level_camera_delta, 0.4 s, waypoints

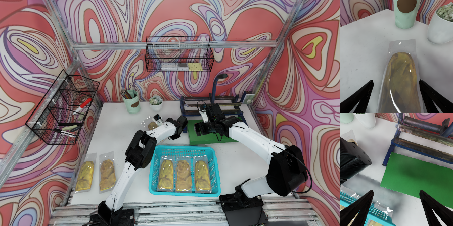R 177 716 522, -20 80 56, 94 -1 34, 92. L -87 833 586, -62 58 52, 66 3 75, 92. Camera 880, -1 75 66, 100 1 0

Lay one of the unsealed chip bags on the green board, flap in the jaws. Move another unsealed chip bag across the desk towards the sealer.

R344542561501463501501 L373448442479523476499
